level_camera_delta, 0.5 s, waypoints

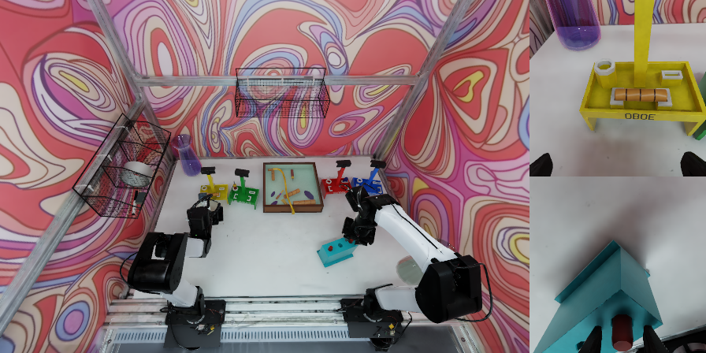R 317 778 335, 0 100 0, 90 0 -43, 31. L -261 812 502, -18 40 90, 98 8 16, 92. Camera 885, -1 77 64, 100 1 0

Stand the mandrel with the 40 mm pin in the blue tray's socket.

R500501501500500500478 L500500500
